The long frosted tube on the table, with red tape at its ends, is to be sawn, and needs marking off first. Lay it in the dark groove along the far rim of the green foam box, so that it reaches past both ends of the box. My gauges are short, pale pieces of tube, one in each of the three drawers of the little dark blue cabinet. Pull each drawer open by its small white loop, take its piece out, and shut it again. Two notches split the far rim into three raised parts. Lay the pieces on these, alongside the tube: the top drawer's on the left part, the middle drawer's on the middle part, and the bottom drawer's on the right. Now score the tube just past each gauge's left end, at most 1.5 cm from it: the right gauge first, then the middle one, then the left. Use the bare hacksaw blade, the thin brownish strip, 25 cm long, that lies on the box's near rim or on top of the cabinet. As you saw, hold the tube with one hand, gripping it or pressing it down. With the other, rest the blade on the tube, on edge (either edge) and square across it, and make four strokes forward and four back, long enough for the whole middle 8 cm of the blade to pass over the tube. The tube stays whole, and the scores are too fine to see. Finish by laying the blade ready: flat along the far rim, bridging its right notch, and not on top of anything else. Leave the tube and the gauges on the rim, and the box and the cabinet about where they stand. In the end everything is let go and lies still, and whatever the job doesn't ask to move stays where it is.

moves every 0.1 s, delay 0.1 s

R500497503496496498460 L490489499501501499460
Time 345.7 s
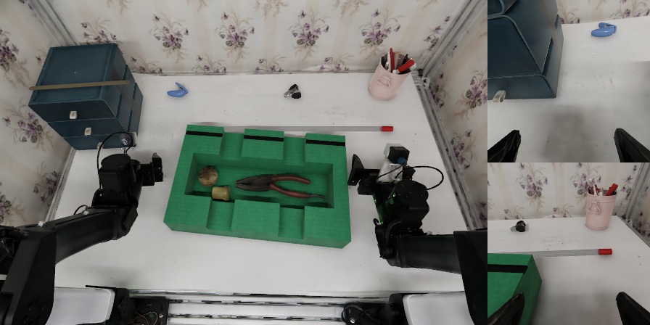C563 R575667337504525597600504495089 L419673344482547586598518510088

R500495506493492496460 L481477498502501497460
R499490510491489495463 L474467498504501496475
R497488511490486494483 L474459500505503496495
R494495509487484494491 L477460502504505496500
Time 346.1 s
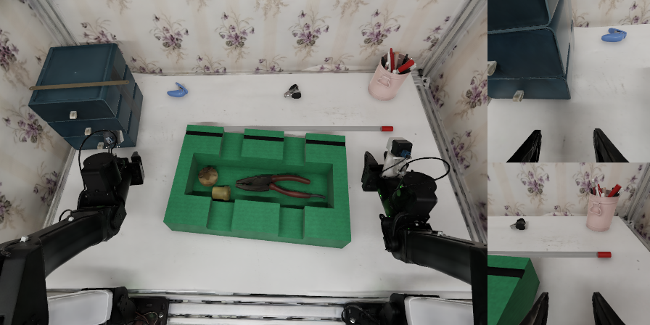C563 R577664339501529596600501499037 L412667343481546587598515514047

R493500506485483494500 L479463501503506496500
R492501505485483494500 L480465500502507496500
R492499504485482494500 L480466500502508496500
R492497504486483494500 L479465500503507496500
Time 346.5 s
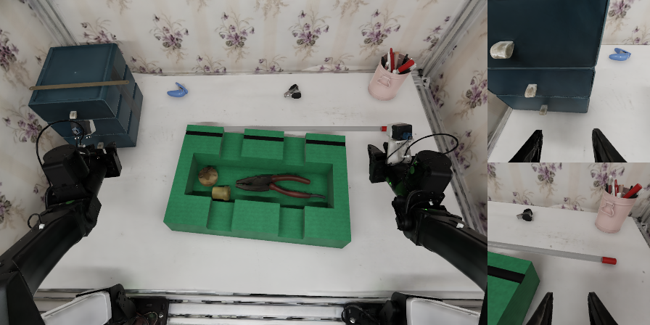C563 R577662343491541591599496512033 L402656343484543589599509513045

R492494505485481493500 L478467503503507496500
R491495506484479491500 L477469506504508496500
R490499508482478490500 L474473512504508496500
R489504506480477489500 L472481516503507496500
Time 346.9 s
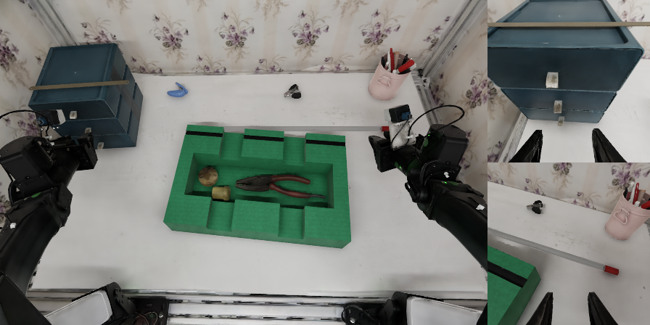C563 R576656348480554582595489531033 L390645345488540591599504512045

R487508504480477488500 L484490513502507497500
R486509503481477487500 L496493507502506499500
R484510503482477486500 L504493503502505500500
R482510504483477485500 L503492502502504501500
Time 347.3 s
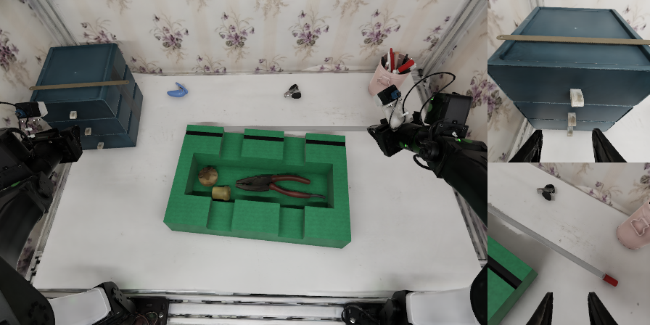C563 R575656354474570567585484550033 L386645348493540591600500508045

R480511505484477484500 L501492502502503501500
R482511506485478483500 L500492502
R484513506486479482500 L499492502
R484513506487479481500 L499494502
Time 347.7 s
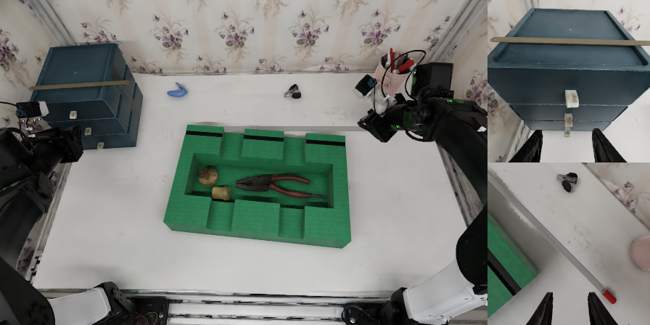C563 R570657360472580554571480567033 L387644348495540592600500506045

R484514506488480480500 L499497501
R485514507488480480500
R485515507488480480500
R486516506488480480500
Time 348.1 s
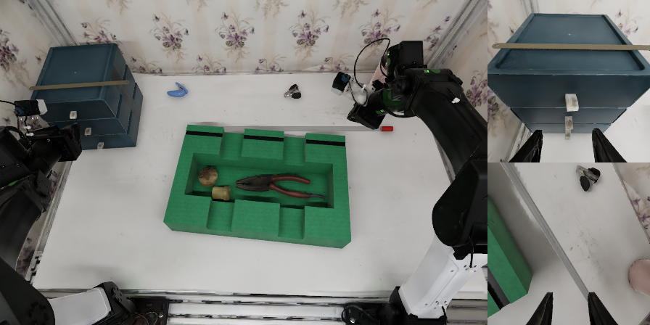C563 R563659367479589541549474583033 L387643348495539592600500505045

R486520504488480479500
R485523503488480479500
R485528500489481480500
R487530497490484482500
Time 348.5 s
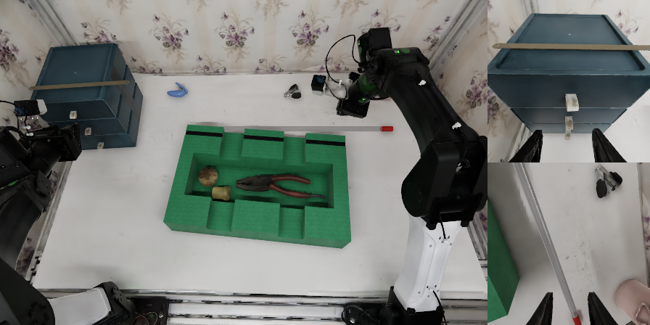C563 R558663373488594533530472591033 L387643348495539592600500505045

R491528494491487485500
R494524495494490488500
R496519496496493491500
R497516496497495493500
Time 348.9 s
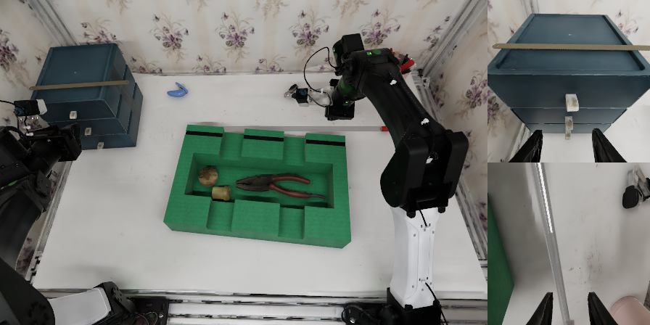C563 R554670374497596526514474596033 L387643348495539592600500505045

R496516497497496495500
R495519497497496495500
R495521497496496496500
R495521496496496496500
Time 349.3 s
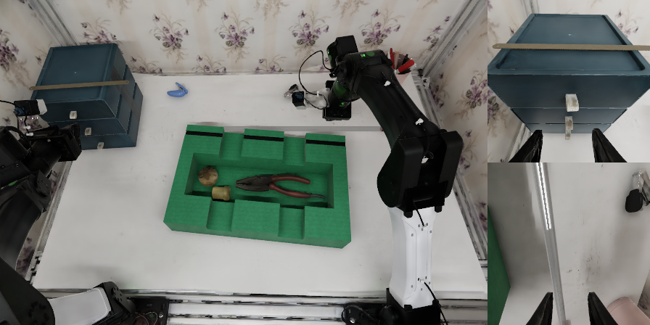C563 R553672374500596527509473596033 L387643348495539592600500505045

R495521496496496496500
R497517496496497497500
R498515495496498497500
R499513495496499498500
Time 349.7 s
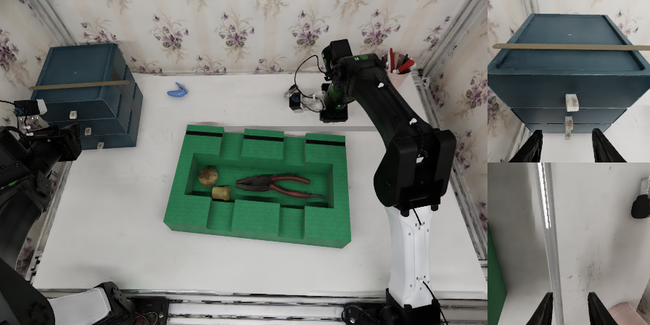C563 R552674375502596527507473596033 L387643348495539592600500505045

R499511495496499498500
R499511495496499499500
R498511495496499499500
R498509495497499499500
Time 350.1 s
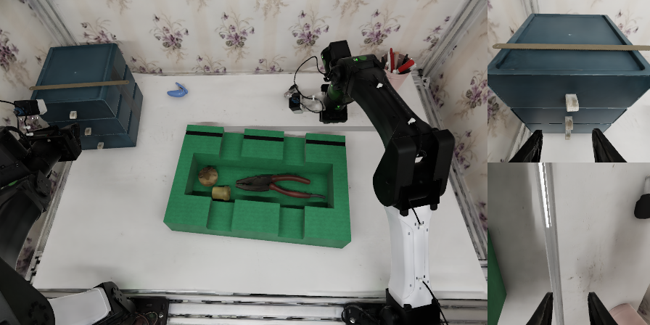C563 R552676374502597526507474596033 L387643348495539592600500505045

R499505495
R500501496
R501501497
R501500498
